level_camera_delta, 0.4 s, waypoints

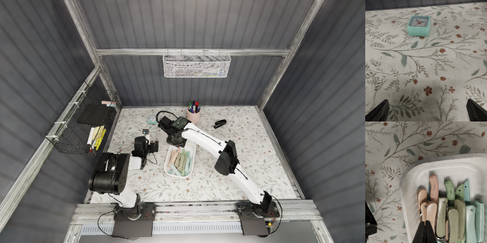R -38 759 459, -5 97 25, 95 13 -30, 0. L -218 818 513, 3 53 85, 100 3 -5, 91. Camera 880, 0 77 64, 100 0 0

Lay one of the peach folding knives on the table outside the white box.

R501510483498501504527 L500500500
